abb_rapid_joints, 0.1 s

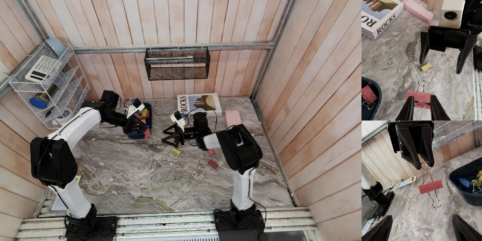R joints 21 112 54 44 -69 13, 344 -3 158, -2 100 -8, 89 -2 -45, 80. L joints -11 105 89 -53 51 38, 371 96 201, 7 -81 -59, -88 -32 34, 20. Camera -142 -72 857, 64 -1 -77, -4 -100 -2
T_ROB_R: MoveAbsJ [21.4,112.0,53.6,44.2,-69.1,12.8], vmax, fine, tool0;
T_ROB_R: g_MoveTo 80.2;
T_ROB_L: MoveAbsJ [-11.3,104.5,89.0,-53.0,51.0,38.4], vmax, fine, tool0;
T_ROB_L: g_MoveTo 19.9;

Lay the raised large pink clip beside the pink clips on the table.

T_ROB_R: MoveAbsJ [23.1,114.2,57.0,49.4,-69.6,13.7], vmax, fine, tool0;
T_ROB_R: g_MoveTo 80.5;
T_ROB_L: MoveAbsJ [-11.5,102.8,86.4,-52.1,55.8,39.5], vmax, fine, tool0;
T_ROB_L: g_MoveTo 7.6;
